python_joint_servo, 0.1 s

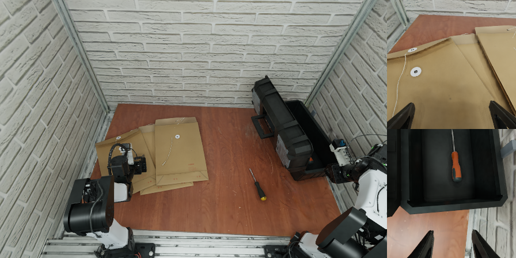R joints -42 74 63 -52 -19 -48, 264 -474 176, 54 -6 -84, 13 -98 15, 48. L joints 8 91 21 43 4 2, 374 347 59, 89 7 -46, 7 -100 0, 94. Camera -120 70 889, 63 0 -78, 1 -100 1
right.servo_j([-0.741, 1.297, 1.105, -0.902, -0.333, -0.845])
right.gripper.move(0.048)
left.servo_j([0.146, 1.587, 0.359, 0.750, 0.063, 0.038])
left.gripper.move(0.094)

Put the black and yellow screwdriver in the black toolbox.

right.servo_j([-0.790, 1.142, 0.994, -0.966, -0.320, -0.918])
